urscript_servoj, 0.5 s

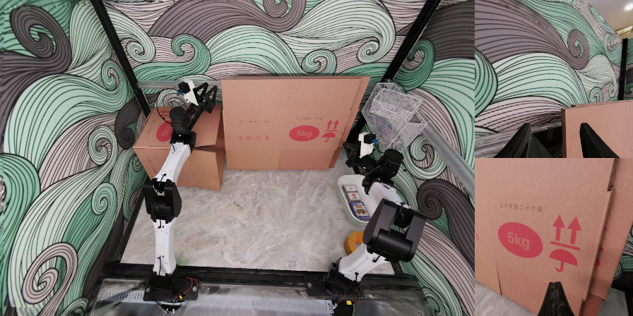R joints -30 98 62 29 -52 -4, 469 -420 273, 92 38 -5, 38 -93 0, 0. L joints -8 132 127 36 27 -22, 617 137 474, 68 -56 47, -67 -73 10, 50. Camera -110 38 911, 64 0 -77, -2 -100 -2
servoj([-0.5229, 1.7047, 1.0884, 0.5114, -0.9030, -0.0741]) # right
rq_move(255) # right
servoj([-0.1342, 2.2988, 2.2149, 0.6326, 0.4708, -0.3891]) # left
rq_move(116) # left

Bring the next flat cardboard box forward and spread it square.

servoj([-0.1554, 2.3523, 2.3033, 0.5566, 0.4383, -0.3586]) # left
rq_move(113) # left
